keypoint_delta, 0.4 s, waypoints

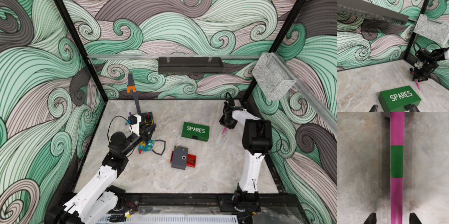R 406 859 592, 19 95 25, 80 0 -60, 35. L -84 591 416, 67 -3 74, 70 -27 -66, 33. Camera 879, 0 77 64, 100 0 0

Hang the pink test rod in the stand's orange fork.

R501507499504501496497501501 L500500500503499497497501503
